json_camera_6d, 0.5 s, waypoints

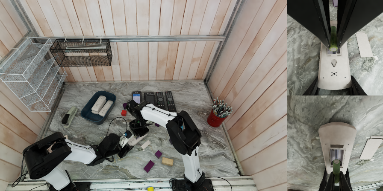R -41 232 901, -20 72 67, 65 61 -46, 9. L -84 284 907, 61 2 79, 63 60 -50, 49. Camera 891, -1 -64 -77
{"right": {"position": [-0.041, 0.232, 0.901], "rotation": [0.736, -0.344, 0.584, 0.648, 0.608, -0.458], "gripper": 0.009}, "left": {"position": [-0.084, 0.284, 0.907], "rotation": [0.484, -0.803, -0.348, 0.628, 0.596, -0.501], "gripper": 0.049}}

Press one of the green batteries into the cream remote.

{"right": {"position": [-0.038, 0.241, 0.910], "rotation": [0.740, -0.331, 0.585, 0.648, 0.584, -0.489], "gripper": 0.004}, "left": {"position": [-0.084, 0.284, 0.907], "rotation": [0.483, -0.803, -0.348, 0.628, 0.595, -0.501], "gripper": 0.042}}
